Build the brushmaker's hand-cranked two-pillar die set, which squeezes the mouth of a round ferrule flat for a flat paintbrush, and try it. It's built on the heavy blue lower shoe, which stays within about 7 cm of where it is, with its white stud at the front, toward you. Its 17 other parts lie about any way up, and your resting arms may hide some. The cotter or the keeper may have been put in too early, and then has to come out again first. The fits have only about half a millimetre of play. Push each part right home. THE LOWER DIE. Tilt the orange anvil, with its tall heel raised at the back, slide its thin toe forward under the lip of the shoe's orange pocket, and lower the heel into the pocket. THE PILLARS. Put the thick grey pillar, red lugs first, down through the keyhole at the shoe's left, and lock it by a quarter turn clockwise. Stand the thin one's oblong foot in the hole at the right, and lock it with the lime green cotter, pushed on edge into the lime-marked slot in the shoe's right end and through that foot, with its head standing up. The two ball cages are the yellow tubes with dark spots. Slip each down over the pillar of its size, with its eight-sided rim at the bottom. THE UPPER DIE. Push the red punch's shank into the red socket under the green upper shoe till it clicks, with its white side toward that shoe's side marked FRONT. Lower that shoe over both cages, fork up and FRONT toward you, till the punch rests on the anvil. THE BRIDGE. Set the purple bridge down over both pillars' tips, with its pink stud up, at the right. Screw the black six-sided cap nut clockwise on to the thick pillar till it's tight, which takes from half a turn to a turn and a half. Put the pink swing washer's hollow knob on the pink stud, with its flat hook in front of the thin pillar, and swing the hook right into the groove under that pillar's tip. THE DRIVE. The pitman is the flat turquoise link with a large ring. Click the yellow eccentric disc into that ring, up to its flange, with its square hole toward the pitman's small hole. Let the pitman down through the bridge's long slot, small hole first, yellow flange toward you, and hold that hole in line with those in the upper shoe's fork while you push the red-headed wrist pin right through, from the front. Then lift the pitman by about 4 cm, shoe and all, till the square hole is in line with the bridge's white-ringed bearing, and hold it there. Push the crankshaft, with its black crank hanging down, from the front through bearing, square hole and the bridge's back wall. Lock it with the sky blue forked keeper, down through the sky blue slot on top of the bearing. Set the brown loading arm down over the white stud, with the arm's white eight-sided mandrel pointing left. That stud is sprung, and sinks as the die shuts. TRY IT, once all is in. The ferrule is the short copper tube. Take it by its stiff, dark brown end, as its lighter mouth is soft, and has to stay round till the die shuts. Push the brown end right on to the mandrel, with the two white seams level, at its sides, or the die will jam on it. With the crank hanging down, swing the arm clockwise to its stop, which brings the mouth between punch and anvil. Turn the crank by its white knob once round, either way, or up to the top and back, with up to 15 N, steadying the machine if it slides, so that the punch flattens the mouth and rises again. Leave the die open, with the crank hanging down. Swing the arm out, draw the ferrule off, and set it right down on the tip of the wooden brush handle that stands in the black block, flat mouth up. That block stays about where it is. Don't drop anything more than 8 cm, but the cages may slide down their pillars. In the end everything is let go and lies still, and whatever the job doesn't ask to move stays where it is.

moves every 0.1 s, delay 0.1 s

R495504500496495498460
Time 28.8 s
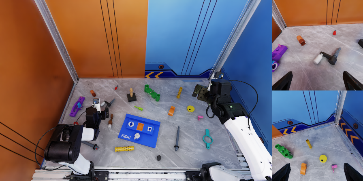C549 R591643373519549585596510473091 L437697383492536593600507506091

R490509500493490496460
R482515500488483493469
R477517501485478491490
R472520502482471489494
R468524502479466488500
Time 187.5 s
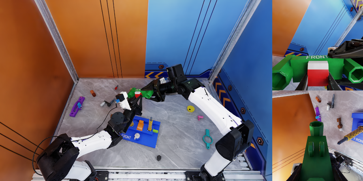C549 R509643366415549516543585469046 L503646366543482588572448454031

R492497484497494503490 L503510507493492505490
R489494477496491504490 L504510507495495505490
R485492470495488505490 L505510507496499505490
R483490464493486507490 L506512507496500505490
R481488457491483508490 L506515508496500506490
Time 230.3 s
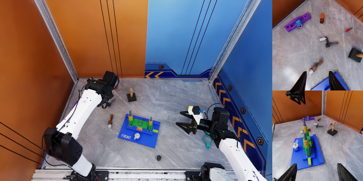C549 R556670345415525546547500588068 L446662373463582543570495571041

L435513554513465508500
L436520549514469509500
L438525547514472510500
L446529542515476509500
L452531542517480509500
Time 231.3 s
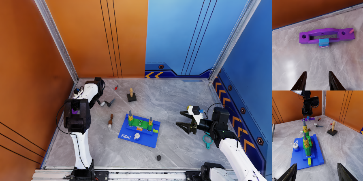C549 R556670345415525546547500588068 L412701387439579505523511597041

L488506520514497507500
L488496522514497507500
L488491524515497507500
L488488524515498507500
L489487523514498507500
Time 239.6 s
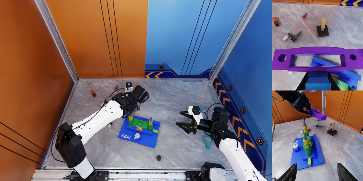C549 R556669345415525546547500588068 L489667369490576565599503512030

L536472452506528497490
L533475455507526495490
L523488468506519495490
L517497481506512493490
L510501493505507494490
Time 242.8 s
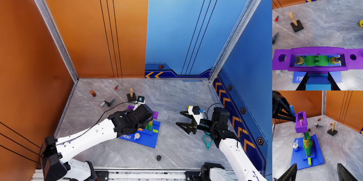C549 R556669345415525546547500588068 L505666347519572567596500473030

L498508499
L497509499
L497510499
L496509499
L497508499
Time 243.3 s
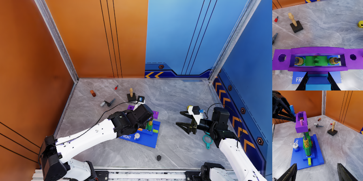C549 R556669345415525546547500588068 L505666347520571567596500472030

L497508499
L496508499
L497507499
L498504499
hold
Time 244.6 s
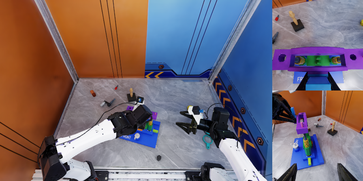C549 R556669345415525546547500588068 L504667347519572567596501473030

L501501499
L501502498
L501503499
L501503499
L501503499
L502503499
L502502499
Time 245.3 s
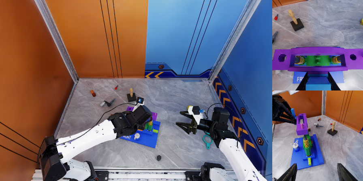C549 R556669345415525546547500588068 L503669347518572567596501472030

L502502499
L502503500500500499490
L502505500
L502506500500500499490
L502507500
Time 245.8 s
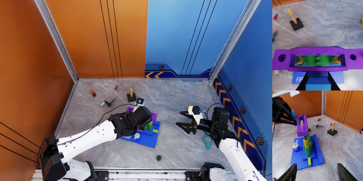C549 R556669345415525546547500588068 L504670347519572567596501472030

L502508499
L501508499
L501507499
L500505499
L501502499
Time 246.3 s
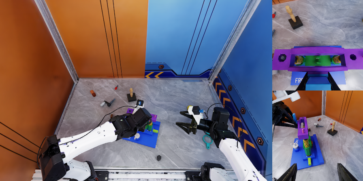C549 R556669345415525546547500588068 L504674347519572567596500472030

hold
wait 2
L501503500
L502505501
L502508501
L502510501
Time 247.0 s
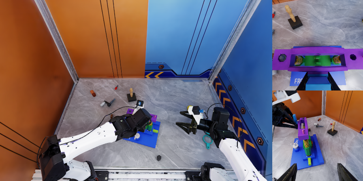C549 R556669345415525546547500588068 L504674347519572567596500472030

L502509500
L502509500
L501510500
L501511501
L500511500
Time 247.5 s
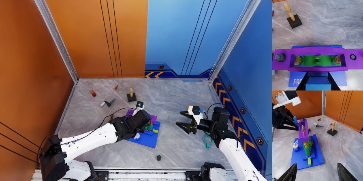C549 R556669345415525546547500588068 L504677347520572567596500472030

L500511499498500501490
L500510498
L500511497497500502490
L499513496496500502490
L498514496496500503490
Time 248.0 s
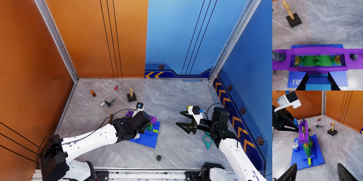C549 R556669345415525546547500588068 L504679347520572567596500472030

L498515495495500503490
L498517495495500503490
L498517495495500504490
L498517494495500504490
L497517494495500504490
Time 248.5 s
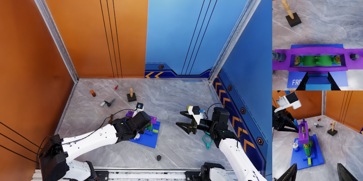C549 R556669345415525546547500588068 L504679347520572567596499472030

L497517495495500504490
L496517495495500504490
L497517495495500504490
L497516494495500504490
L497516495495500504490
L496515495495500504490
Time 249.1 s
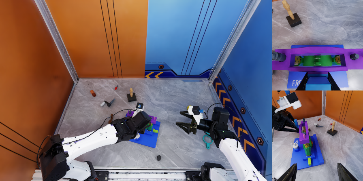C549 R556669345415525546547500588068 L504679347520571567596500472030

L496515495495500504490
L498507498497500502523
L500499501500500500523
L499500500500500500521
L498497500501499500500
L495492495501499501500
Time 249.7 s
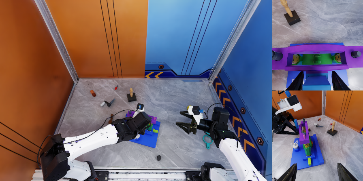C549 R556669345415525546547500588068 L504681347520573565596500471051

L492487491500498501500
L488480484500498502500
L488471480
L493464475501503503500
L496461472501507505500
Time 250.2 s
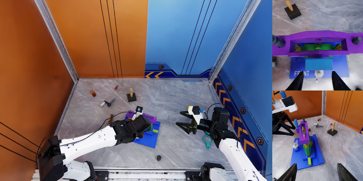C549 R556669345415525546547500588068 L502681342517576562596502471052

L504472471498518510500
L509485471495527515500
L513499473493535517500
L519507474492541518500
L522515475491545518500
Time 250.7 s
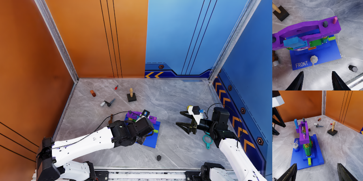C549 R556669345415525546547500588068 L505674331523581554586509450052

L524517475491548516500
L526517476491551512500
L526516477491552509500
L527515479491553505500
L528514481491553501500
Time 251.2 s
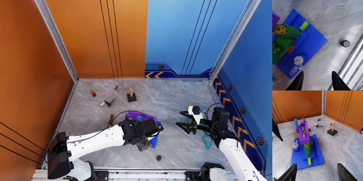C549 R556669345415525546547500588068 L513686320526594523539512409052

L528513483492553496500
L529512483492553492500
L528509485493551487500
L528507487494548485500
L525504490495542483500
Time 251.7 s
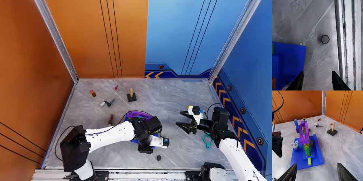C549 R556669345415525546547500588068 L519697314530595492483497402052

L523503492496537482500
L520500495497530483500
L517499496497526484500
L513498497498519488500
L511498499498514490500
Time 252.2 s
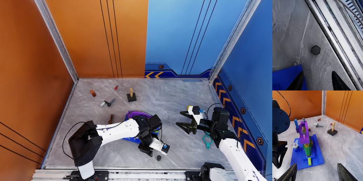C549 R556669345415525546547500588068 L523702311536590474448496415052

L509495500499509492500
L508494500499506494500
L507493500499504495500
L506493500499503496500
L506494501499503496500
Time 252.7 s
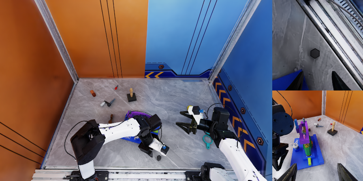C549 R556669345415525546547500588068 L524703311538588470441497419052

L506494501500503496500
L505494502500502497500
L504495501
L503496501
hold
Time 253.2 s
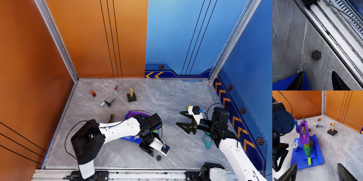C549 R556669345415525546547500588068 L526701311540586469439499420052

hold
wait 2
L504505500501500499500
L509510500502499499500
L512519496
L514527493
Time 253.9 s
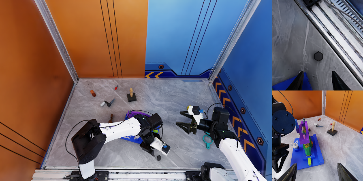C549 R556669345415525546547500588068 L527702312541586469439501421052

L512530489
L509530490
L507525492
L506522495502498502500
L503519495501498502500
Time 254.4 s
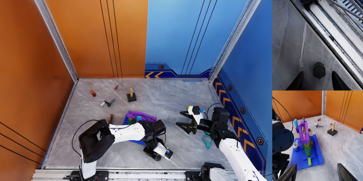C549 R556669345415525546547500588068 L532711308541585468438500421052

L501519494501499503500
L498514496501498503500
L497511497501498503500
L496508498501498503500
L496508498501498503500
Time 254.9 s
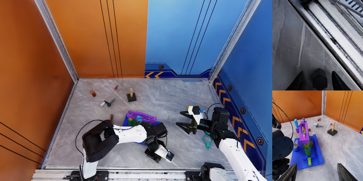C549 R556669345415525546547500588068 L534714307541585468438500422052

L495508498501498503500
L495508498501498503500
L495507498501499503500
L498504500
L499501500
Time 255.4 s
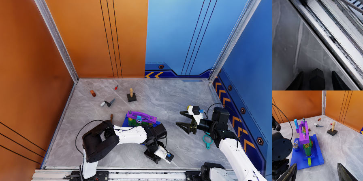C549 R556669345415525546547500588068 L533716306540586469439499421052

L499501500
hold
hold
L500499500500500500460
L500499500500500500460
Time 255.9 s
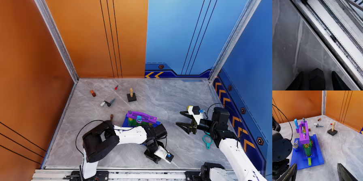C549 R556669345415525546547500588068 L532716306539587469439499421043

L500499500500500500467
L500499500500500500480
L500499500500500500480
L500499500500500500480
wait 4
L497493498499500501490
L495487497498500503490
L495476499499498503490
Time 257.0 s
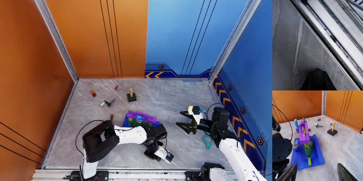C549 R556669345415525546547500588068 L532716306538587469439499421021

L497465501499496503490
L504451513502487502490
L509442523505478502490
L512432535507466501490
L511427543507457500490
